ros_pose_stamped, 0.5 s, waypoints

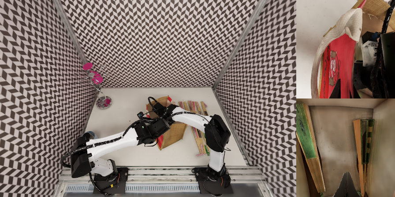R 299 -42 78, 24 -4 -97, 43 -89 14, 0. L 236 45 195, 70 -12 -70, 40 -75 52, 12. Camera -114 70 872, 64 1 -77, 0 -100 -1
right_pose: {position: {x: 0.2985, y: -0.0423, z: 0.0781}, orientation: {x: 0.966, y: 0.228, z: 0.111, w: 0.048}}
right_gripper: {position: 0.0000}
left_pose: {position: {x: 0.2360, y: 0.0453, z: 0.1953}, orientation: {x: 0.872, y: 0.299, z: 0.339, w: 0.184}}
left_gripper: {position: 0.0119}

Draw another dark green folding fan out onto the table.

right_pose: {position: {x: 0.3001, y: -0.0524, z: 0.0660}, orientation: {x: 0.974, y: 0.218, z: 0.064, w: -0.010}}
left_pose: {position: {x: 0.2323, y: 0.0530, z: 0.1925}, orientation: {x: 0.872, y: 0.309, z: 0.336, w: 0.177}}
left_gripper: {position: 0.0000}
